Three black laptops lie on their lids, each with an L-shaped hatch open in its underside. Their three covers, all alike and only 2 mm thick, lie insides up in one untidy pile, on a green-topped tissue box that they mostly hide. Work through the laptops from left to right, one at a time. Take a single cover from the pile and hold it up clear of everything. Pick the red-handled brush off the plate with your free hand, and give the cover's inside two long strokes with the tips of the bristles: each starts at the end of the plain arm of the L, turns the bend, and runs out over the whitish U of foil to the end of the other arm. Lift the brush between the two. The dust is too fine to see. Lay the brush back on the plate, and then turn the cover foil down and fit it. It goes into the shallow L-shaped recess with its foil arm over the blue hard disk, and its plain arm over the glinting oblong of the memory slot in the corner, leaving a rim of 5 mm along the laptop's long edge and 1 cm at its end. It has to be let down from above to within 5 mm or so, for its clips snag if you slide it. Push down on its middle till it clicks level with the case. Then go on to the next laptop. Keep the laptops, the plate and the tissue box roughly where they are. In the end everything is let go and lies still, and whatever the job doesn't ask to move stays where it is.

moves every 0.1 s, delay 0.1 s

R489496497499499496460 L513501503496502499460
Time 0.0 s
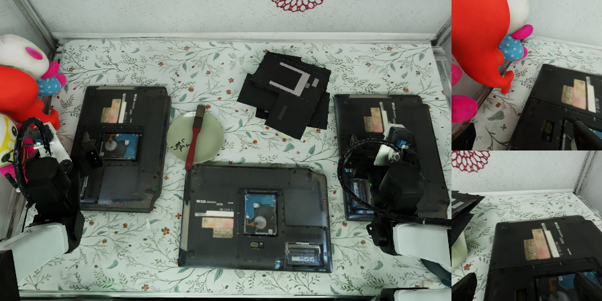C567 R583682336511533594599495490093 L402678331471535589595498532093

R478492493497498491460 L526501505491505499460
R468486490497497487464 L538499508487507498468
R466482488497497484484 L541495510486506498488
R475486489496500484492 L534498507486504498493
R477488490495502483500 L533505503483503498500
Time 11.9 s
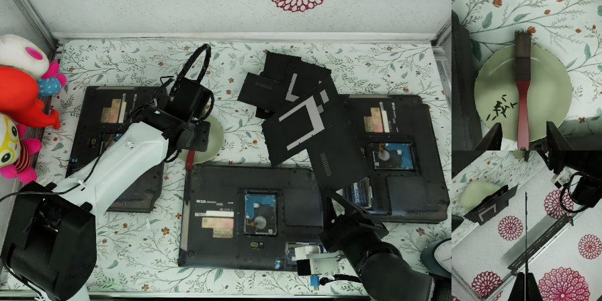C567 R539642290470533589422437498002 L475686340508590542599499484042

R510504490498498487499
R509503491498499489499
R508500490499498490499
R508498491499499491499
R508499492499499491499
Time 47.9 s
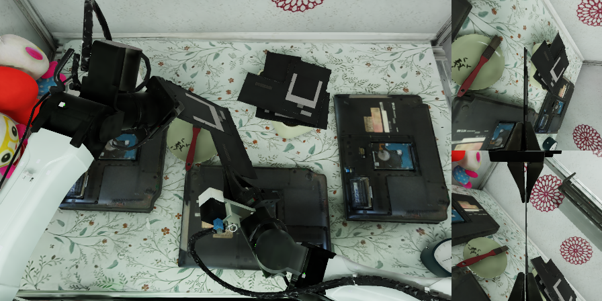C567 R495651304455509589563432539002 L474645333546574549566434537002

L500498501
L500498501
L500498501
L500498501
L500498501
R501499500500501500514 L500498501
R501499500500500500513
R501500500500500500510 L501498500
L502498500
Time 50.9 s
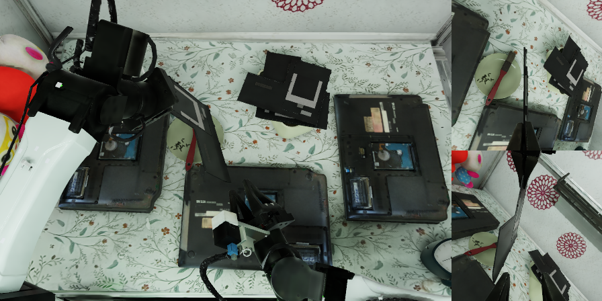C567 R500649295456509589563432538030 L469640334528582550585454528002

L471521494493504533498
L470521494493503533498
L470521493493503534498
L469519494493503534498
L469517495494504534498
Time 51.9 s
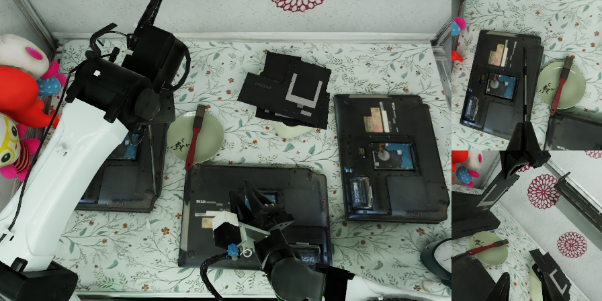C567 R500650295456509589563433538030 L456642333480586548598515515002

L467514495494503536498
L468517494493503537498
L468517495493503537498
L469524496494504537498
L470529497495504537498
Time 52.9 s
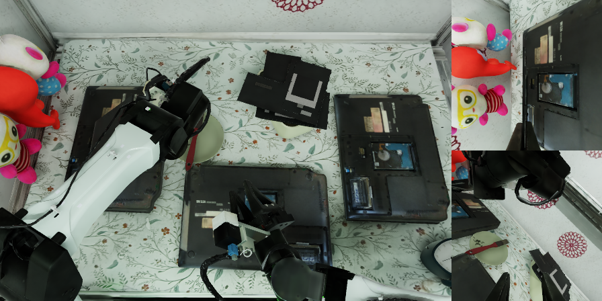C567 R500650295456509589563433538030 L442660331436561547568573498002

L484509501504503522498
L487507501504502519498
L486512498501501519498
L487511497500501517498
L489507497500500515498
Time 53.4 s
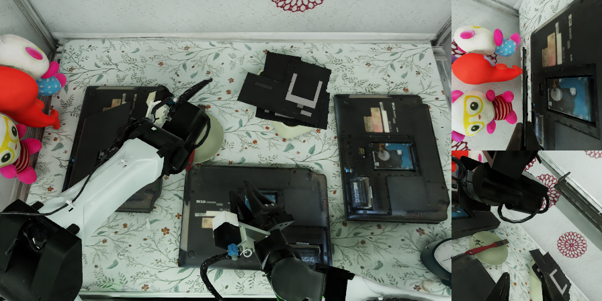C567 R500650295456509589563433538030 L439666333430548553556583497002

L490509495499499513498
L490510494499499512498
L490513493498498512498
L490516492497498512498
L491515493497498512498
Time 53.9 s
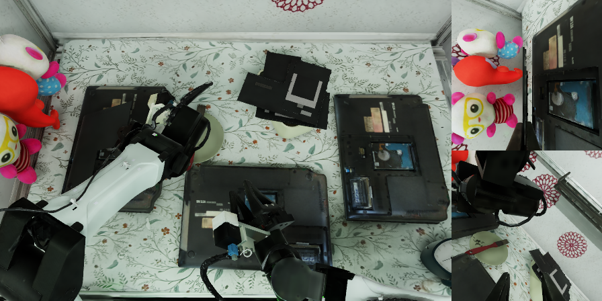C567 R500650295456509589563433538030 L438667333429545555553585499002

L490514492497498511498
L490511492497498511498
L490509492497499511498
L490508492497499511498
L490507491497498511498
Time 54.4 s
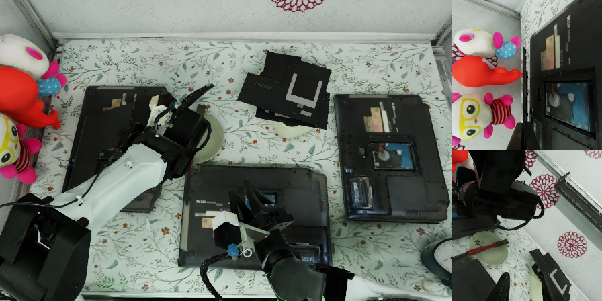C567 R500650295456509589564433538030 L438670334429545555553585499002

L490506491497498511498
L490505491497498511498
L491505491497498509498
L493503493498499507498
L496499497500499504498
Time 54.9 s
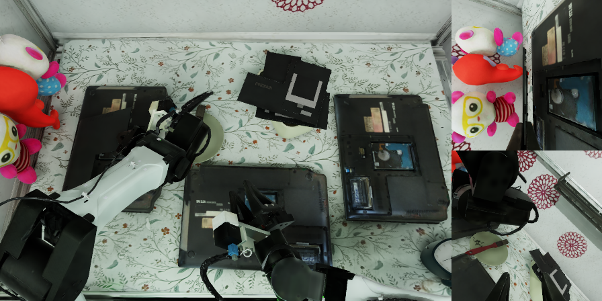C567 R500650295456509589564433538030 L437672332426541553547588497002

L498498499
L500499500
hold
hold
hold
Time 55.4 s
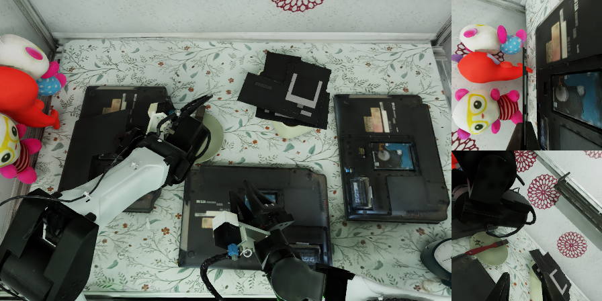C567 R500650295456509589564433538030 L436671331424538553544590497002

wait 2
L500502502
L499504503501499499498
L497507504
L496510504502498500498
L497510504
L495512503
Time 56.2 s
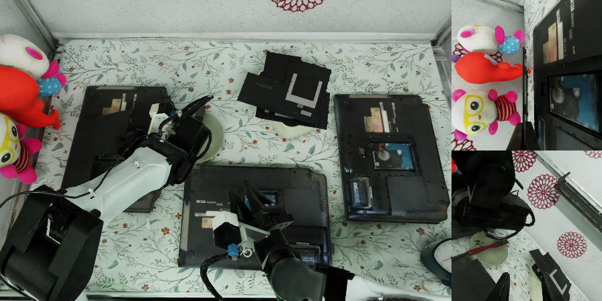C567 R500650295456509589564433538030 L436673332424538553544590498002

L495511501
L495510501
L495509501501498500514
L495509501501499500505
L495507500501499500513
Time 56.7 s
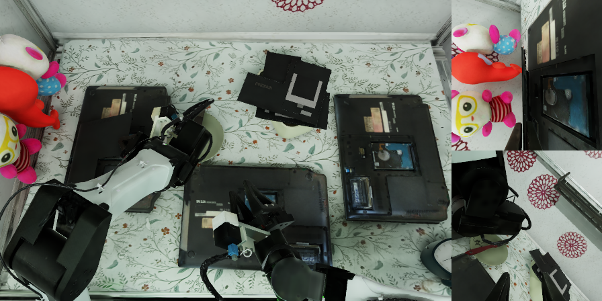C567 R500650295456509589564433538030 L436677332424538553543590498007

L495506500501499500508
L496505501500499500522
L496505501500499500515
L496505501500499500523
L495505501500499500516
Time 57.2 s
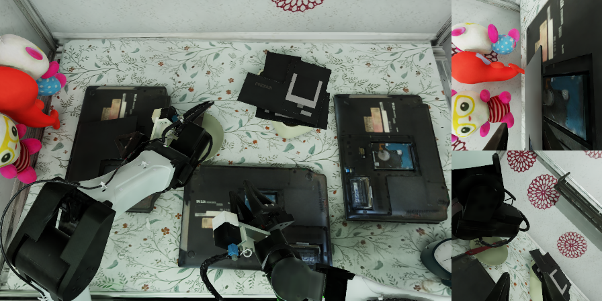C567 R500650295456509589564433538030 L436679332424537553543590499034

L495505501500499499523
L494506500500499499515
L494507500500499500523
L494508500499499500515
L493507500499499500517
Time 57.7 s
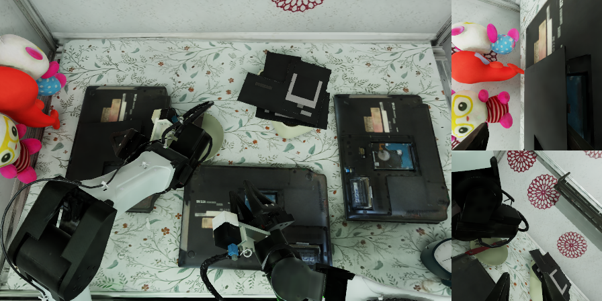C567 R500650295456509589564433538030 L436680332424537553543590500071

L493506500499499500510
L494505500499499500506
L495504500
L495503500
L495503500
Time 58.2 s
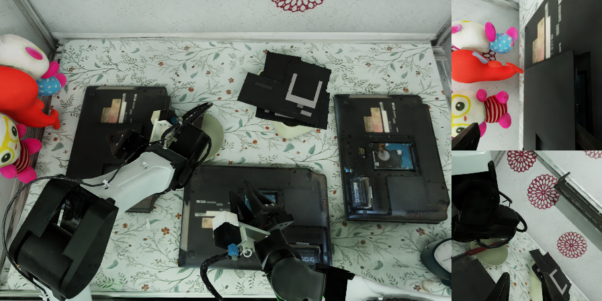C567 R500650295456509589564433538030 L436681332423537553543590500084

L495503500
L496503500
L497502500
L498502500
hold
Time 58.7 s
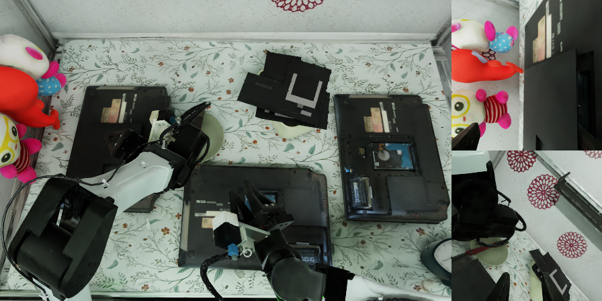C567 R500650295456509589564433538030 L435681332423537552543590500085

hold
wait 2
L504500498
L507500496499499500500
L512499495
L518496497
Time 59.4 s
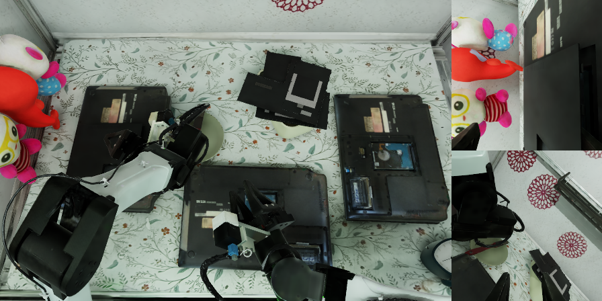C567 R500650295456509589564433538030 L434682332422537550542591498085

L522492498
L523491498501500499500
L520486496
L518482494
L515479494499501497460
